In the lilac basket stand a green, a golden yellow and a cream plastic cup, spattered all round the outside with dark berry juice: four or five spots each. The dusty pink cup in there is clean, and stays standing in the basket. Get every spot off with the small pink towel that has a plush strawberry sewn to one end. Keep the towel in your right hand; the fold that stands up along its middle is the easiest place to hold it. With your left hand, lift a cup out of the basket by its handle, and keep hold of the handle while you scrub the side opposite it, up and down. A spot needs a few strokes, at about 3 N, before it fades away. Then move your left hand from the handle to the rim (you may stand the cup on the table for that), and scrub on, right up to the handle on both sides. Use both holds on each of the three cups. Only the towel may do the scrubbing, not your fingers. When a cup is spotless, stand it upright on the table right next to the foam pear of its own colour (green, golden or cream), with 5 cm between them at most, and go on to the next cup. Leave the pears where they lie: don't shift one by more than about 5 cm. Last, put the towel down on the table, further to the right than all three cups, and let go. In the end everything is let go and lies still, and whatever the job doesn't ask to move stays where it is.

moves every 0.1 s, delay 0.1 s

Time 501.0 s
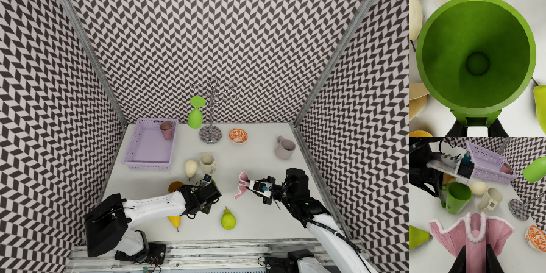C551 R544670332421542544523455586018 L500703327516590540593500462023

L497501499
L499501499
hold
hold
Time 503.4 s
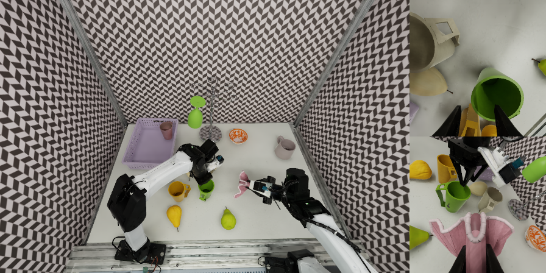C551 R544670332421542544523454586018 L502688348516598511547502412042

L502497502490534503500
L500497494491523501500
L500496491493515499500
L500497490494509498500
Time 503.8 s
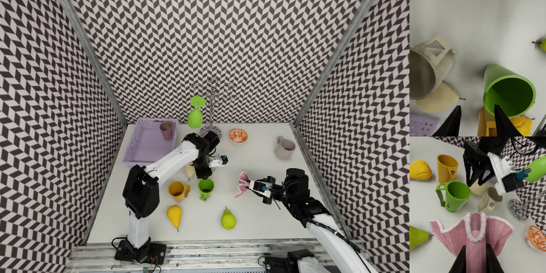C551 R544670332421542544523454586018 L503688352513599501520498402042

L502496492495506498500
L503496494496504497500
L504496495497503497500
L503498496497502497500
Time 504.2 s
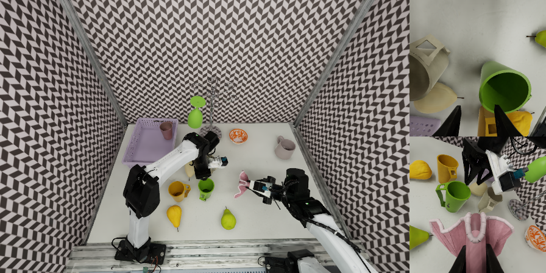C551 R544670332421542544523454586018 L502688351513599497515496401042

L502498497
L501498499
L501499500
hold
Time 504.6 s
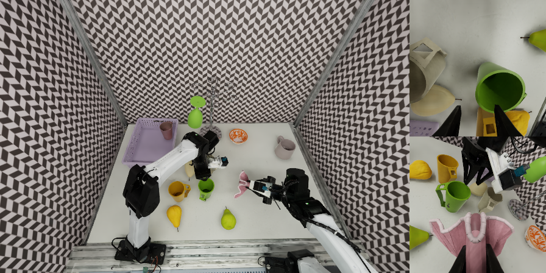C551 R544670332421542544523454586018 L503687350515599495514493401042

hold
hold
L502515500501499500494
L504529500501499500494
L505537499
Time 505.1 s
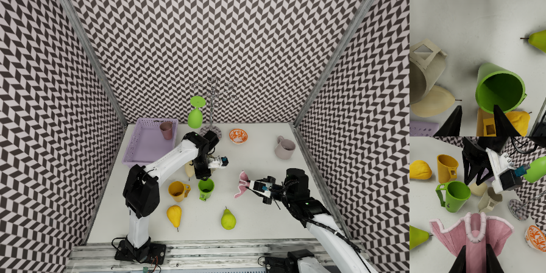C551 R544670332421542544523454586018 L503688350515599495514493401039

L505535501
L507522504
L506512503
L504506501
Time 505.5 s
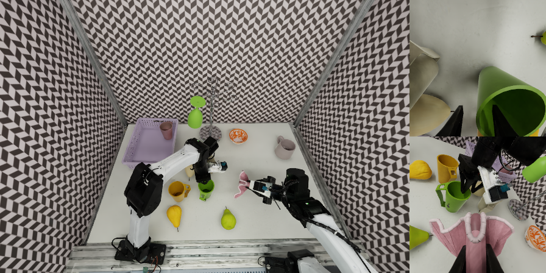C551 R544670332421542544523454586018 L503697350515599494514492401037

L502505499
L501505497
L500505497
L500504497
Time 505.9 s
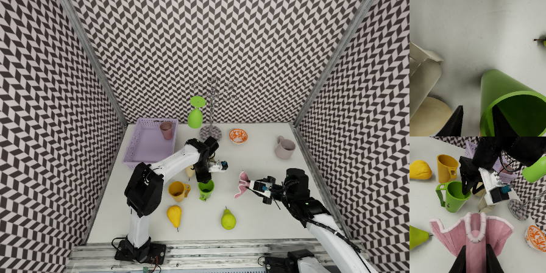C551 R544670332421542544523454586018 L504698351516599496514493401037

L500502499
hold
hold
hold
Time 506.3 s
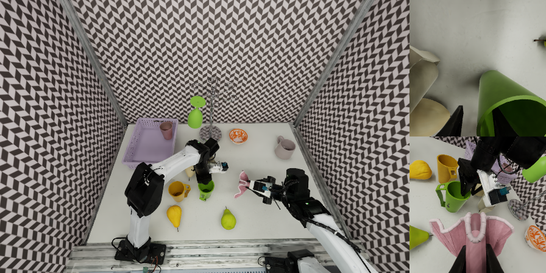C551 R544670332421542544523454586018 L504699350515599495515493401037

hold
hold
L499499500500500501463
L500499499500501501463
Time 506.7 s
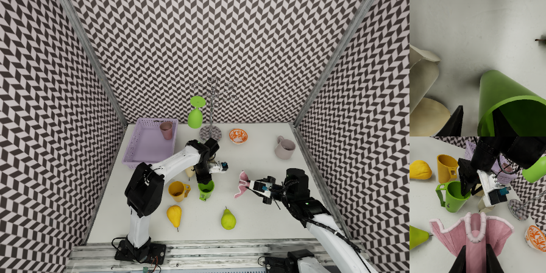C551 R544670332421542544523454586018 L504699350515599496515494401026

L500499499500501500486
hold
hold
hold
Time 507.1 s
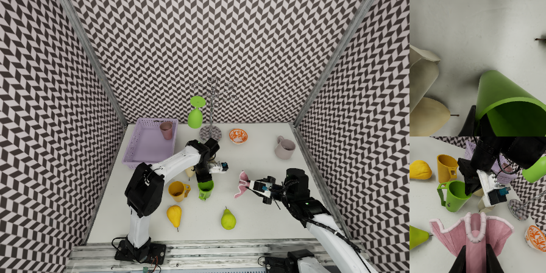C551 R544670332421542544523454586018 L504699350515599496515494401005

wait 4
L500480500500499499496
L500460499501498497496
L501434498508489487496
L501415496515481476496
R486500504 L500409491519476469496
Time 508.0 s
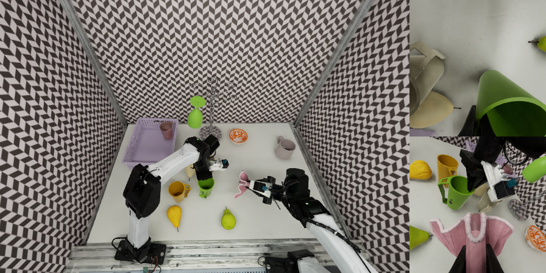C551 R544670332421542544523454586018 L504690350518598500518496402005

R472500508 L503412492520473466496
R464499510 L508434498517476470496
R466497513 L512453502513480475496
R481492514503504501490 L513473507508486483496
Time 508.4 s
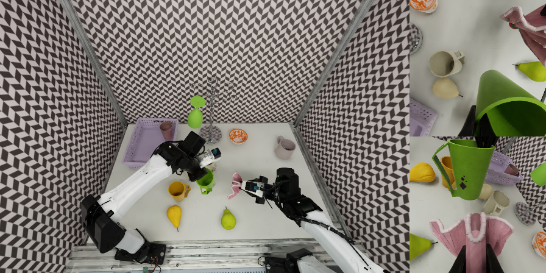C551 R536672332420544541520456588018 L501665344542587525540507409005

R491490512504504501490 L510483510506490489496
R497490508503503501490 L508486511505494492496
R497492504503501501490 L507487509505496494496
R497493502 L506487508505497495496
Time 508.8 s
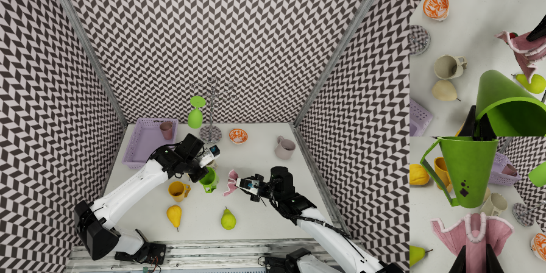C551 R534672335422544544523455586018 L502662345546583531547506412005

R496494501 L506487508505497495496
R497495501 L505488506504498495496
R497496501 L504490504503499496496
R499497501 L502492502502500498496
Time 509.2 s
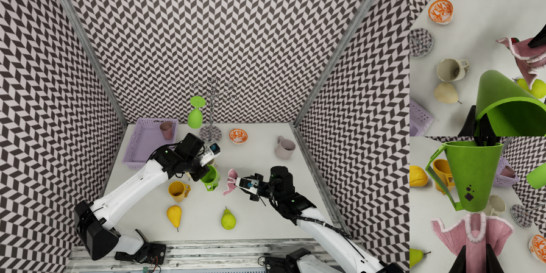C551 R533671335421543545523454586018 L503661346548581534550507413005

L501495501
L500497500
L500497500
L500497500
L500497500
L500497500
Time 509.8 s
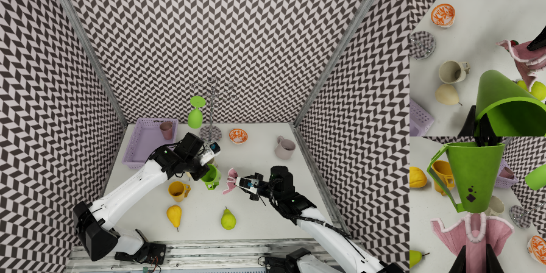C551 R533670335421542545524453585018 L504660347548580535550507414005

hold
hold
L499502499
L499503499
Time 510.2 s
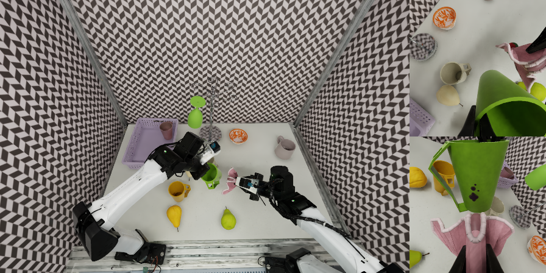C551 R533670335421542545524453585018 L504659347549580535550508414005

L499502499
L499502499
L499502499
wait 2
R488492496501504501490 L498502499497493497496
R476482493502508502490 L497503498495486494496
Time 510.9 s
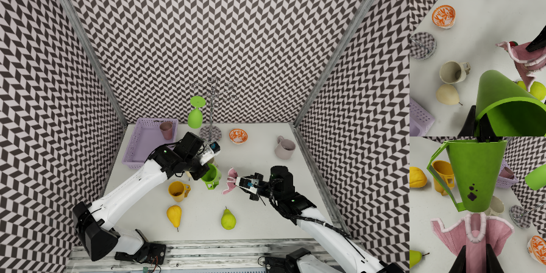C551 R532670335421543545524454585018 L504659347549580535550507414005

R474483498502508502490 L497503498495487495496
R482485510503509502490 L498504499496490496496
R491491518503508503490 L510500497497498493496
R491496517503505503490 L520497492497503490496
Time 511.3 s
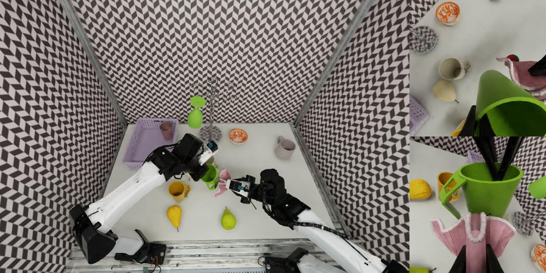C551 R523667333422542546525453585018 L503659346548579537558503418005

R494501512503502503490 L522496490497505489496
R497502512504502503490 L526493487496507487496
R500506512505501503490 L528491486495508486496
R503510513505501503490 L530490485495509485496
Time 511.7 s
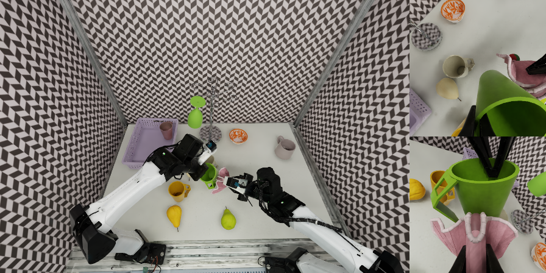C551 R522668335423542548527454584018 L501660347545580539561505421005

R505515514504501502490 L531490483494510485496
R506519513503501501490 L532490482494511485496
R507523513 L533490481494511484496
R508525512 L535489480494512484496
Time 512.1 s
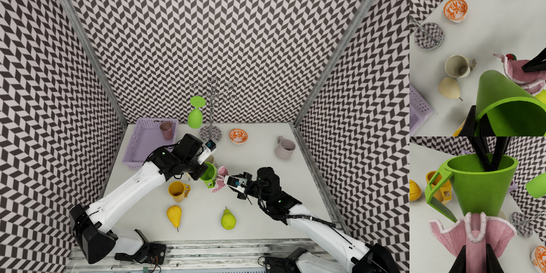C551 R522671338421538548528453584018 L501660348544580540561506421005

R507509501500502498490 L521495487495507490496
R504492489499503497490 L508501494497502496496
R500479483499502497490 L510500493497503495496
R496470482 L511499493497503495496
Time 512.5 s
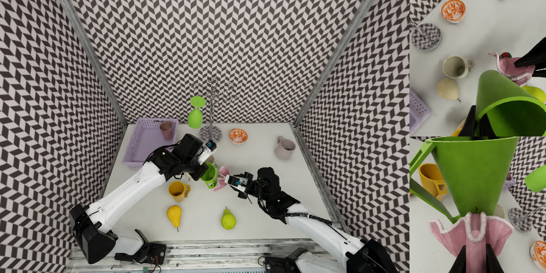C551 R524673339423540550529453583018 L502660347546580539561504421005

R494478491501500501490 L517496491497505492496
R494492498 L524493488497507489496
R497504503501499502490 L525493487496508488496
R498507505 L527492486496509487496
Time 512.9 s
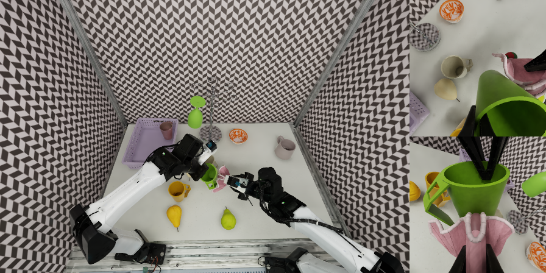C551 R522667336423540550529452583018 L502660347546580538560503420005

R500513507 L528491486496509487496
R502518508 L529491485496509486496
R504522509 L530490484495510486496
R506526510 L532490483495511485496
